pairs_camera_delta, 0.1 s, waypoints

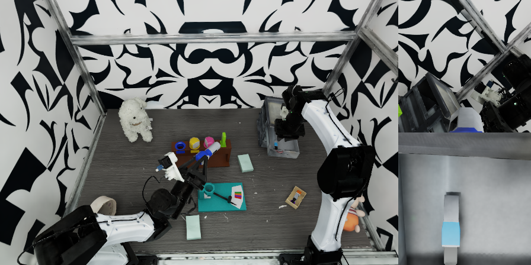R 334 23 906, 1 50 86, 100 7 -5, 27. L 5 86 728, 49 -80 35, 52 -6 -85, 40. Camera 889, 0 -63 -78

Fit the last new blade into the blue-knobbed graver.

R: position x=-10 y=+0 z=+32 rotation rx=+2.5 ry=+0.6 rz=+1.4 grip=+2 | L: position x=+0 y=+0 z=+1 rotation rx=-0.2 ry=-0.3 rz=+0.1 grip=-40
